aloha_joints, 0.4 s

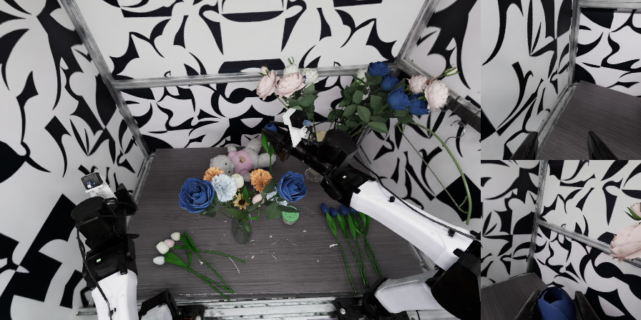R joints 32 83 72 20 -15 -10, 382 -18 441, 69 71 14, 69 -70 20, 26. L joints 27 43 45 -13 0 0, 278 436 326, 88 41 -23, 43 -90 0, 41. Camera -75 68 824, 67 0 -74, -4 -100 -3
[0.463, 0.747, 0.781, -0.225, 0.000, 0.003, 0.44, 0.555, 1.453, 1.258, 0.345, -0.261, -0.166, 0.28]

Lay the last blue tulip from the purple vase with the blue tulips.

[0.463, 0.747, 0.781, -0.225, 0.000, 0.003, 0.43, 0.539, 1.330, 1.168, 0.051, -0.111, -0.051, 0.25]
